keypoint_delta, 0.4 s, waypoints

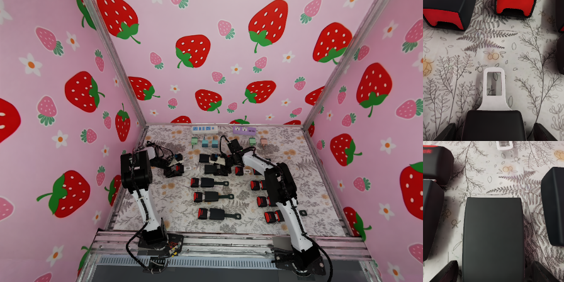R 15 885 507, -74 67 -2, -2 1 100, 67. L -197 884 508, 71 70 10, 14 0 -99, 71. Camera 903, -1 78 63, 100 1 0

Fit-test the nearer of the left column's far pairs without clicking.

R500500500499500531500499468 L500500500495501530504501468
